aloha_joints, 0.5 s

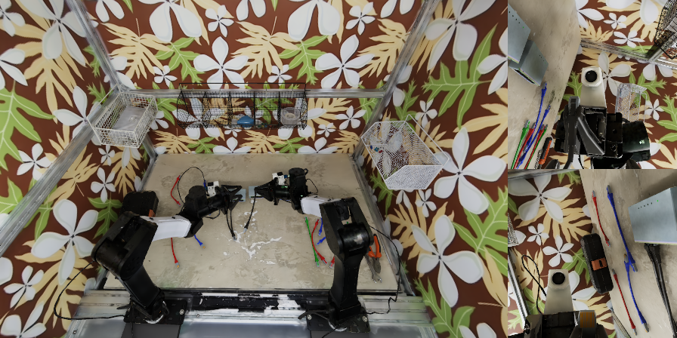R joints 16 115 64 25 -55 77, 426 -32 143, 25 93 -25, -23 -19 -95, 11. L joints -24 99 42 48 26 -97, 391 42 172, 60 -78 -17, 27 0 96, 41. Camera -97 -48 886, 65 4 -76, 4 -100 -2
[-0.420, 1.735, 0.730, 0.839, 0.456, -1.687, 0.43, 0.274, 2.002, 1.120, 0.432, -0.956, 1.352, 0.12]

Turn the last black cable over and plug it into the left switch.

[-0.420, 1.735, 0.730, 0.839, 0.456, -1.687, 0.43, 0.326, 2.007, 1.027, 0.805, -0.884, 1.635, 0.00]
